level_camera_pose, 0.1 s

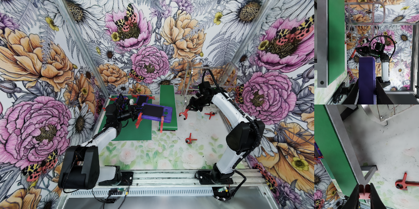R 230 593 467, -43 87 23, 80 49 -34, 18. L -85 521 404, 92 0 40, 0 -100 -1, 22. Camera 796, 0 76 65, 100 0 0
R557648367457587523580549466018 L479630351592500540500400499022

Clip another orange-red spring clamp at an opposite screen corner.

R549638371449578537571562468000 L479630351592500540500400499000
